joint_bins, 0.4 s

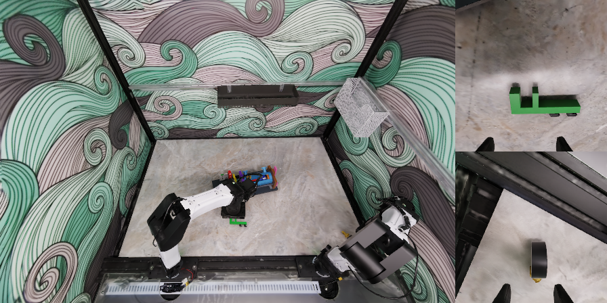R joints -58 76 48 -63 4 94, 95 -480 78, -6 -4 -100, -48 88 -1, 36. L joints -52 102 73 -60 0 -48, 194 51 72, 0 -1 -100, -6 -100 1, 52. Camera -114 61 905, 64 1 -77, -1 -100 -2

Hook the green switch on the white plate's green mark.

128 128 128 128 128 128 97 128 128 128 128 128 128 141
